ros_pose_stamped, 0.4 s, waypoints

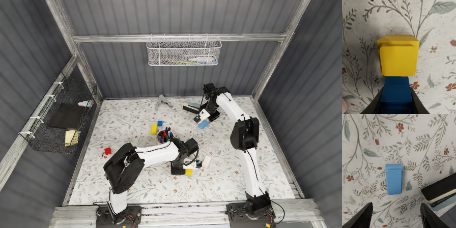R 494 -164 83, 13 10 -99, 80 58 16, 68. L 192 27 34, 2 -1 -100, -100 2 -2, 31. Camera -128 60 889, 63 -1 -77, -3 -100 -1
right_pose: {position: {x: 0.4939, y: -0.1642, z: 0.0832}, orientation: {x: 0.450, y: 0.889, z: 0.073, w: 0.035}}
right_gripper: {position: 0.0675}
left_pose: {position: {x: 0.1922, y: 0.0269, z: 0.0344}, orientation: {x: -0.700, y: 0.714, z: -0.010, w: 0.001}}
left_gripper: {position: 0.0310}

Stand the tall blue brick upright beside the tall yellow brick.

right_pose: {position: {x: 0.4939, y: -0.1642, z: 0.0833}, orientation: {x: 0.450, y: 0.889, z: 0.074, w: 0.036}}
right_gripper: {position: 0.0670}
left_pose: {position: {x: 0.1901, y: 0.0332, z: 0.0283}, orientation: {x: -0.707, y: 0.708, z: -0.001, w: 0.010}}
left_gripper: {position: 0.0183}
